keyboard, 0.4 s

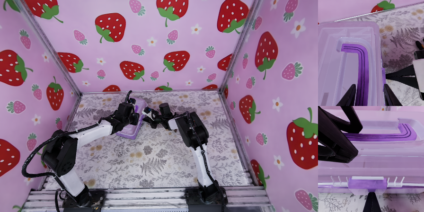R -124 838 560, -88 39 27, 28 -2 96, 0. L -177 767 548, 21 66 72, 96 1 -29, 42. Camera 900, -3 78 63, 100 3 0

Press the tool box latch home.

R> a2 w1 L> x42
